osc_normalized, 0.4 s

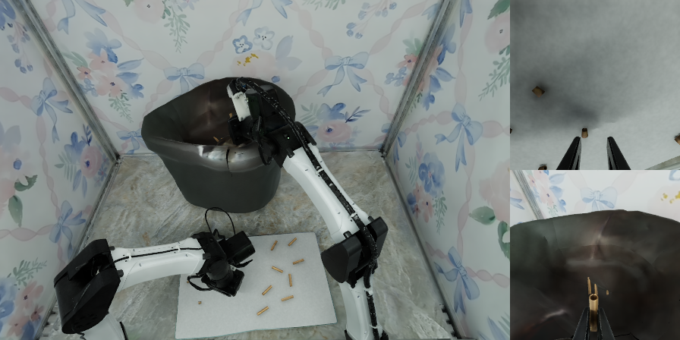R 490 6 390, 75 53 -39, 56 -83 -5, 6. L 173 42 35, 2 -7 -100, -40 -91 5, 25. Camera -115 -73 876, 66 3 -75, 0 -100 -4

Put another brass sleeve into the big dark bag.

[0.179, 0.084, -0.205, -0.039, 0.016, -0.021, 1.00, 0.001, -0.001, -0.001, -0.004, 0.005, 0.004, 0.47]
